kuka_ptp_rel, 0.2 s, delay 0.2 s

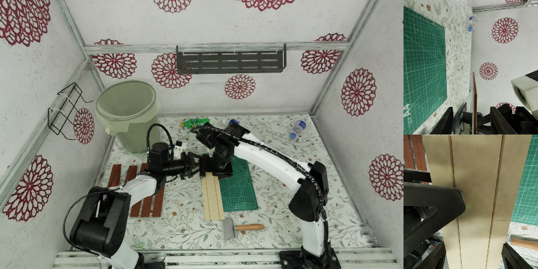R joints 45 116 114 -78 -12 46, 273 21 181, 0 25 -97, 1 -97 -25, 67. L joints -19 95 45 24 52 -66, 337 47 173, 25 -93 -26, 1 -27 96, 43. Camera -104 68 878, 64 -3 -77, -7 -100 -2

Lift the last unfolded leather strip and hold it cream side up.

R: PTP_REL {A1 0.08, A2 -0.46, A3 -0.33, A4 0.21, A5 -0.05, A6 -0.31}
R: GRIP(61.3)
L: PTP_REL {A1 -0.02, A2 0.03, A3 -0.07, A4 0.11, A5 -0.05, A6 -0.04}
L: GRIP(42.4)
